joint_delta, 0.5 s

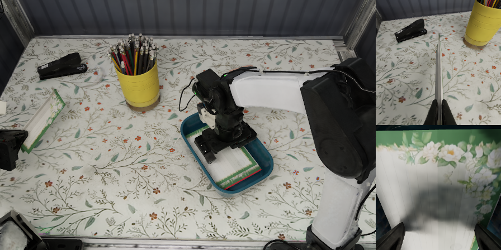R joints 36 106 67 -51 1 6, 258 -115 35, -1 -1 -100, 50 -86 0, 89. L joints 45 45 24 -28 48 41, 234 359 143, 83 -23 -51, -26 -97 1, 4. Camera -129 -41 704, 57 3 -82, 2 -100 -2

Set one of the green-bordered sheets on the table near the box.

R504514484480500503501 L500500500501500500496
